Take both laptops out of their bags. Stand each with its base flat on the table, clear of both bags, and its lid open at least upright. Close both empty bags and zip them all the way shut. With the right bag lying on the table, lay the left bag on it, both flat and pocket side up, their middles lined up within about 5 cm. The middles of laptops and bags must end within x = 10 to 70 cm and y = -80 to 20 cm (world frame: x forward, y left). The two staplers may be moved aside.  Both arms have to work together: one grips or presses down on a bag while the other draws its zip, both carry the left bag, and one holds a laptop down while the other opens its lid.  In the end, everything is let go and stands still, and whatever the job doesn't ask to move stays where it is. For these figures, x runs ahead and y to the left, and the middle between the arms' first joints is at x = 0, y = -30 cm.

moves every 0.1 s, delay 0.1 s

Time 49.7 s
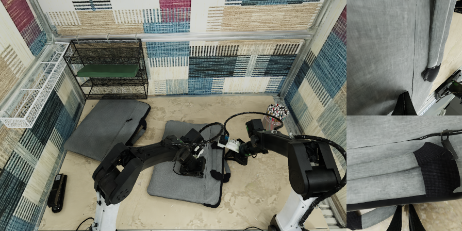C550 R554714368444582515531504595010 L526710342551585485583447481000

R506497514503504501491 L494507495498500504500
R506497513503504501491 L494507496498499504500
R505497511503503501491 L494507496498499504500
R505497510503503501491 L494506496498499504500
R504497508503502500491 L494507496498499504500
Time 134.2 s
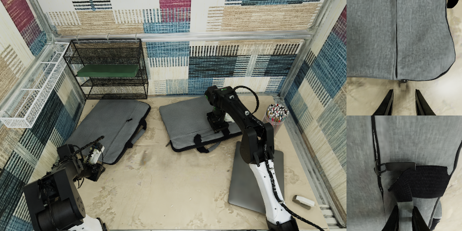C550 R546710401501600500530500405018 L414715357521585548593498463032

R511495509501520499490 L497498508
R511495507502519500490 L497498506
R511496508503518500490 L496496505
R510496508503516500490 L496496506
R509495507503514500490 L496496505
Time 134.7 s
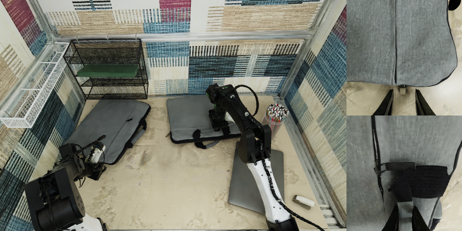C550 R547710403501600501515501401018 L415715357521585548593497464032

R509495507503512500490 L496496505
R508495506502510500490 L496496505
R508495506502509500490 L497496505
R508495506502508499490 L497496504
R506496505502505500490 L498497504
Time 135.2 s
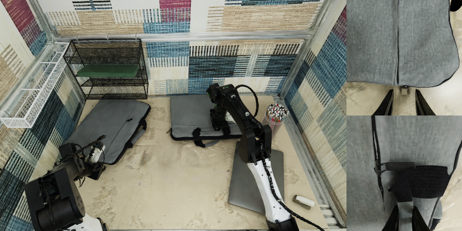C550 R548710404501600502506502400018 L414715358520585549593499464032

R504496503 L499498502
R502497501
R501497499
R501497500
R501497500
R500497500
R500497500
R500497500
R500497500
R500497500
R500497500
R500497500 L500500501
R500497500 L501500502
R500497500 L501501502
R500497500 L502501502
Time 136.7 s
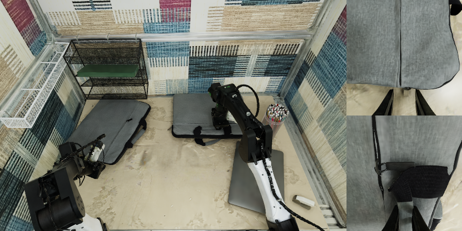C550 R549710405501600503504503400018 L414714359520584550593499464032

R500497500 L501502501
R500497500 L501502501
R500498500 L500502500500500500468
R500498500 L500502500500500500468
R500498500 L498501501500500500487
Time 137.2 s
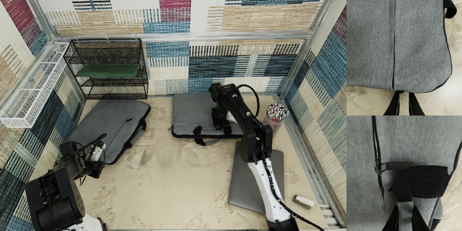C550 R549710405501600503504503400018 L415714359520585549593499463010

R500498500 L498501501501500500491
R500498500 L498501501501500500491
R500498500 L499501501501500500491
R499498500
R500498500
R499498500
R499498500
R499498500
R499498500
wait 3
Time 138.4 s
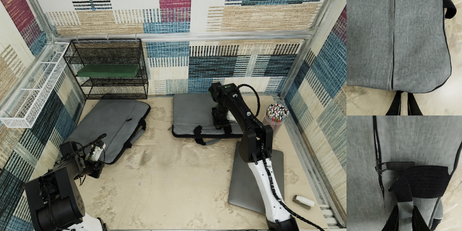C550 R549709405501600504504503400018 L415714360520584550593499464010

hold
R499502499
R502502499 L508501497500499500491
R505502498 L516501494500497500491
R508502498 L524501490500495500491
R510500499 L533501485498494500491
